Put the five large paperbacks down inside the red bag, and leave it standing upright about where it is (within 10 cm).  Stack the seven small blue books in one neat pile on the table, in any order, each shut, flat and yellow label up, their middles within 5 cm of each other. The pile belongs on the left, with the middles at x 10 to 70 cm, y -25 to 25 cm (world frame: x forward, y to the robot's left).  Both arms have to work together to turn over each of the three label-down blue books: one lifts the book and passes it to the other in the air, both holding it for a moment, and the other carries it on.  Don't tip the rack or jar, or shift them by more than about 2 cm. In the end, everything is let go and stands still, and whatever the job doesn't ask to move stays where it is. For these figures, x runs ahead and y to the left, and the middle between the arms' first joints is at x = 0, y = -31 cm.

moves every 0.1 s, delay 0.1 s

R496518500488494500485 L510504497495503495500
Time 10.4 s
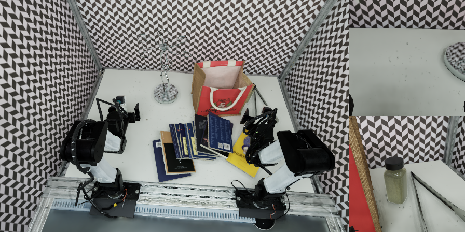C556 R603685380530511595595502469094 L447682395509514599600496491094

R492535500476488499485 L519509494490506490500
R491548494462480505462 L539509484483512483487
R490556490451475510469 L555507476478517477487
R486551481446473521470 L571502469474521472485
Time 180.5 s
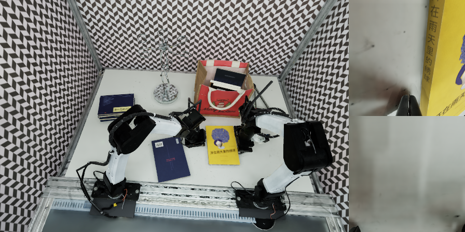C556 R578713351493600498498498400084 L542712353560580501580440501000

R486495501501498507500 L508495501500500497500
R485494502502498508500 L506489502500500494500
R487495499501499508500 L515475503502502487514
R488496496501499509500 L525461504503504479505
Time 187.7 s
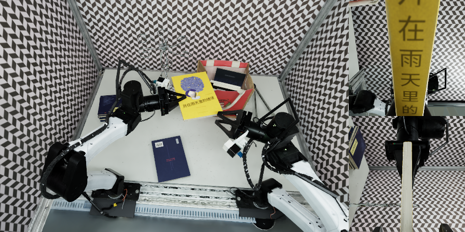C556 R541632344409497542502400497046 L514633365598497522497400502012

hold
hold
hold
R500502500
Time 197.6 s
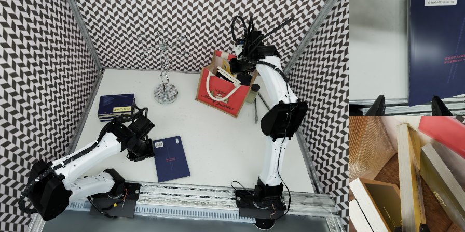C556 R575659421490582556599504513013 L476695331528595509593470523039

R506507516505505496490
R506507511503506496490
R504506504501506496490
R502505497499506496490
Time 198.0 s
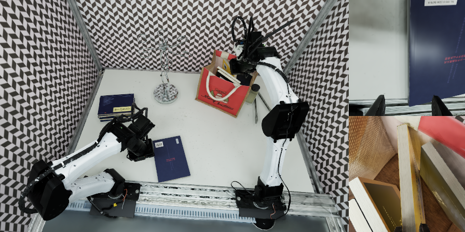C556 R575660421490582557599503513013 L476695331528595509593470523039

R500503490499506496490
R498502483497506496490
R497502478496506497490
R496501475495506498490
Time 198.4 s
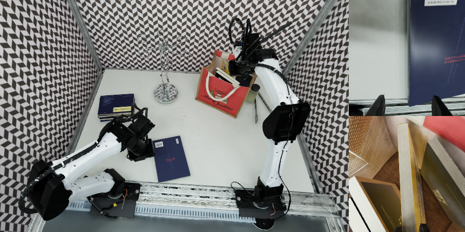C556 R574660418493582557599501511013 L476695331528595509593470523039

R495501474495505498490
R494500474495503499490
R494498479494502499490
R494496483493502500490
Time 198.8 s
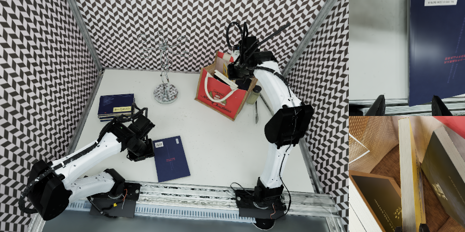C556 R573661412496585553600499509013 L476695331528595509593470523039

R495483484494502500490
R495470486495501500490
R495460495501501501490
R493453503506500502490
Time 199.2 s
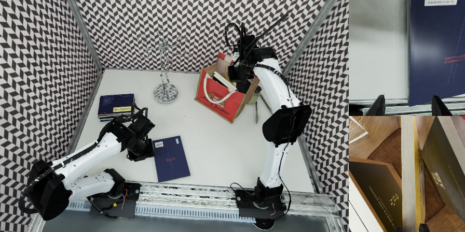C556 R574659405500591541600496508012 L476695331528595509593470523039

R491455513512499503490
R489458521517498504490
R489465521517498504490
R489467522517498504490
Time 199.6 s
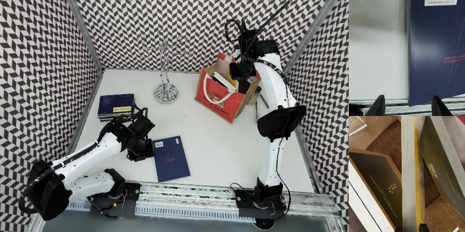C556 R574656404501592538600496508012 L476695331528595509593470523039

R489467522517498504490
R489467522517498504490
R489467522517498504490
R489467522517498504490
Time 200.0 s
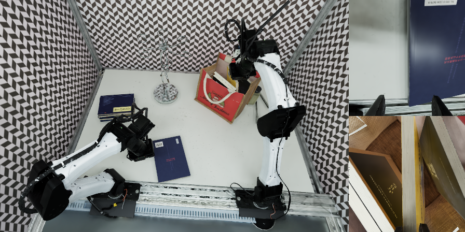C556 R574655404501592538600496508012 L476695331528596509593470523039

R489468521517498504490
R491474520515499504490
R495480519513499503490
R497482517512500503490
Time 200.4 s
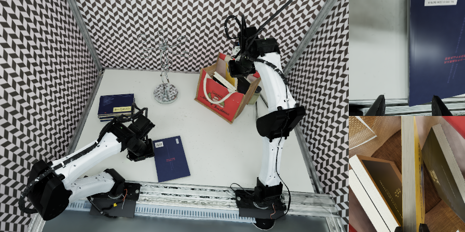C556 R572652406499590544600497509012 L476695331528596509593470523039

R498483514510500502490
R500486510508500502490
R501489505506500501490
R501491502504500501490
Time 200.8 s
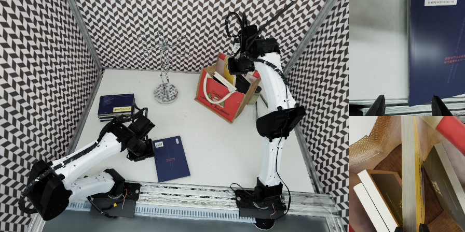C556 R571650410497587550600498510012 L476695331528596509593470523039

R502494500
R502498500
R502502500
R501503500
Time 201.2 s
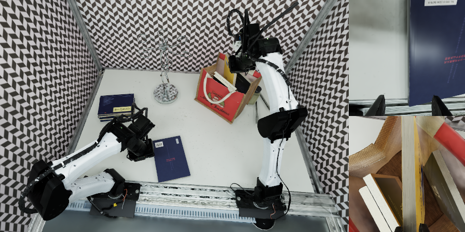C556 R571647410496585552599499510012 L476695331528596509593470523039

R501502500
R501502500
R500502500
R500502500
R500502500
R500503500
R500503500
R500503500
R501499500501497500490
R501495500503494500490
R501496498504488498490
R501494495505484497490
R502491490507479497490
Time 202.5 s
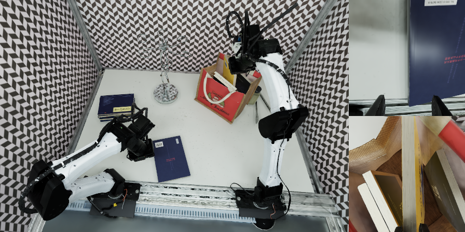C556 R571650409493586550598497519012 L476695331528596509593470523039

R501488489508477497490
R501490488508476496490
R500492489507475496490
R499496490507477496490
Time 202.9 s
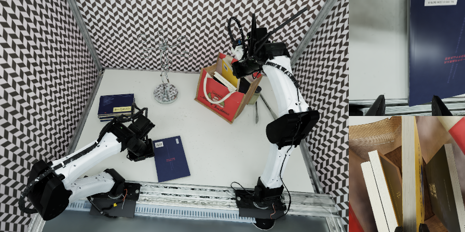C556 R574649405486585551592492539012 L476695331528596509593470523039

R499498491506478497490
R499501493506483498490
R499502497506487499490
R498507499505493501490
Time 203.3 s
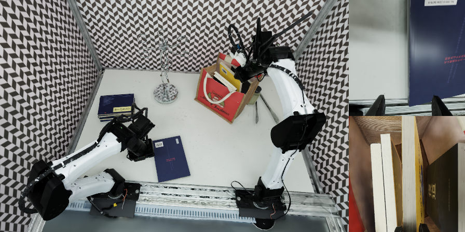C556 R575652403481585550584487553012 L476695331528596509593470523039

R497509500505496502490
R497510500504498502490
R498509500504498502490
R497506501503499502490
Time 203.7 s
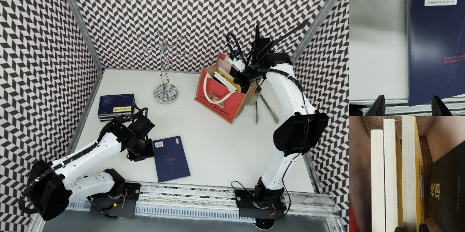C556 R575658402481585549582487555012 L476695331528596509593470523039

R497505501502499502490
R496502501501499502514
R496503500500499501500
R496503499500499501521
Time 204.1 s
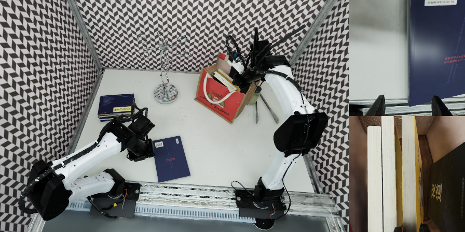C556 R575659403481584550582486555024 L476695331528596509593470523039

R497505495498499501510
R500506493496500502505
R501506491495500502500
R501502488493499502500
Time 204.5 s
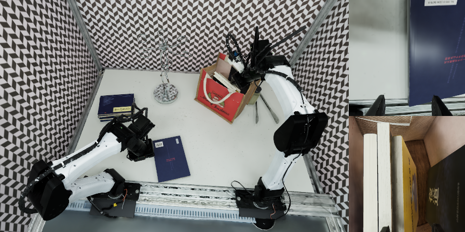C556 R575658404480584551582486555034 L476695331528596509593470523039

R499497485492499502500
R500487484492499502500
R500485484490500501500
R499488487490500501500
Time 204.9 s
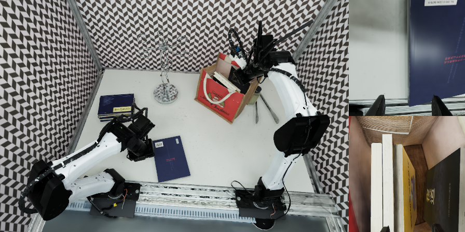C556 R575648403479581554582484555034 L476695331528596509593470523039

R498495490489500500500
R498508491489500500500
R497515494490500500500
R499521493489500500500
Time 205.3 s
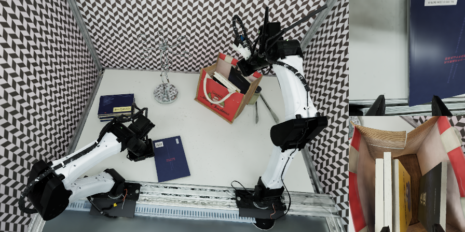C556 R575640404479580556582483554034 L476695331528596509593470523039

R499522495490500500500
R499522495491500500500
R499522495491500500500
R499522495491500500500
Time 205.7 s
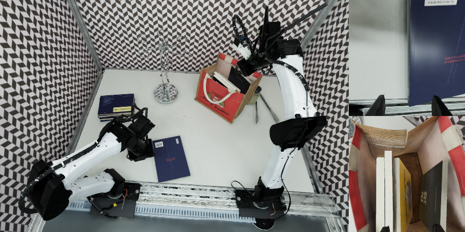C556 R575640404479581555582484555034 L476695331528596509593470523039

R499522495491500500500
R499521495491500500500
R499517496493500500500
R499510497496500500500
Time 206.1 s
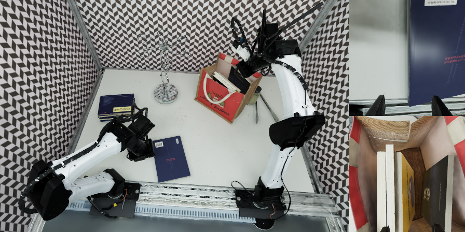C556 R575644403480584550582487556034 L476695331528596509593470523039

R499503498
hold
R499497500
R499497500
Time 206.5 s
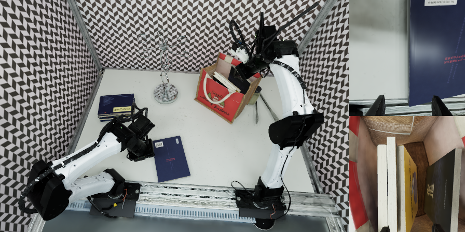C556 R575646402480585548582488556034 L476695331528596509593470523039

R499497500
R499497500
R499497500
R499497500
R499497500
R499497500
R501494496499501502500 L504502505502500498500
R502491492497502503500 L508505510504500496500
R506478486498505504508 L509515511505499495500
R509470482499508506508 L508524510504499496500
R518476475497515510530 L508529508503499497500
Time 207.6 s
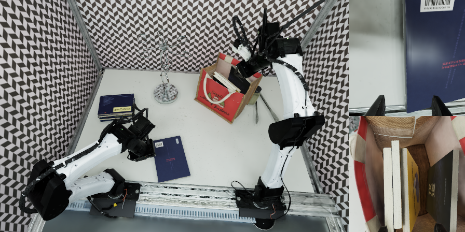C556 R574638399478583551584490554041 L477699332530595511592468522039

R528483469496523514526 L510529508502499498500
R537500454488534519531 L513521508502498498500
R539508445485541522518 L516515507501498498500
R526524449481547522509 L516507508
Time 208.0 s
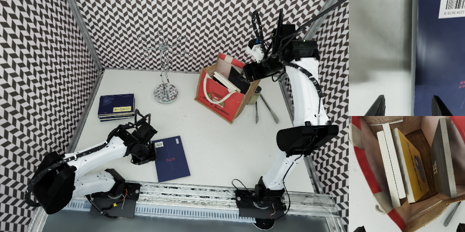C556 R583639385479586546596509528084 L480707332530595510592468522039

R513538456478551522500 L514504507501499499500
R496554466476555521500 L507504503500499501500
R487564472475558519500 L502505499498499502500
R481567474476560514500 L501503500
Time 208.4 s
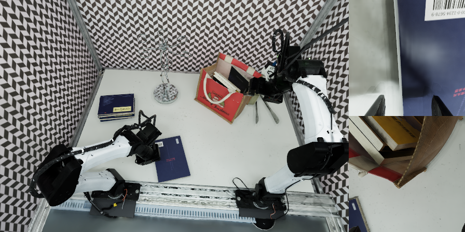C556 R582655367479593529592529473084 L482709332529595509593469522039

R481565475478561510500 L501502501
R482567476479562504500
R482571476479562500500
R483570478483557497500 L501500502
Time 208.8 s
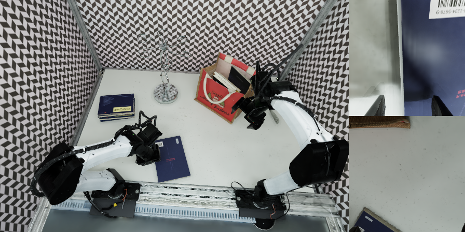C556 R570678356482598510561519423084 L482710332529595509593470523039

R484568479486553494500 L501500502
R490563486490540493500 L501500502
R493559491494529493500 L501499502
R499549497498517494500 L501499502
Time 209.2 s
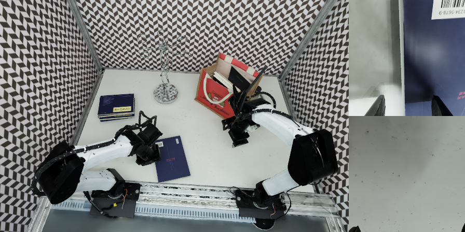C556 R562699348487599499526502403084 L482710332528596508593470524039

R501541499500508494500 L501499502
R501529501500504494500 L501499501
R499522499500502494500
R497514498499501494500
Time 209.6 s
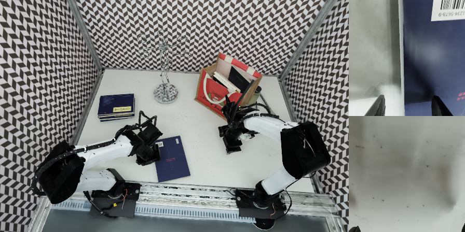C556 R559709348488599498520500402084 L482710332528596508593470524039

R498509496499500494500
R501505496499499494500
R503502498499499494500
R506502498499499494500
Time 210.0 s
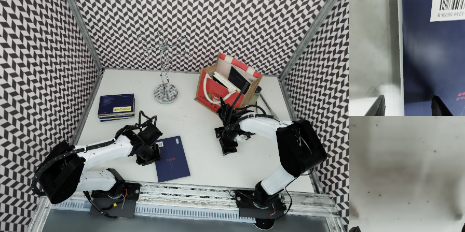C556 R556710347488599498521501402084 L482710332529595509593470524039

R508502499499499494500
R508502499499500494500
R508502500499500494500
R508502500499500494500
R508502500499499494500
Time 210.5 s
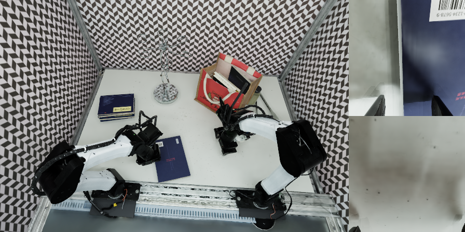C556 R556711347489599498521500402084 L482710332529595509593470524039

R508501499499499495500
R506500499499499496500
R504500498
R502500499
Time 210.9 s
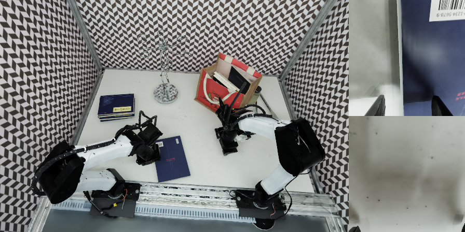C556 R558711347493600498521499402084 L482710332529595509593470524039

hold
hold
hold
hold
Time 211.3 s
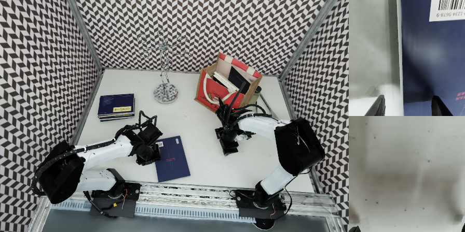C556 R558711347494600497521498402084 L482710332529595509592470524039

L502499501
L503499502501500499500
L507500503
L509501504501500498500
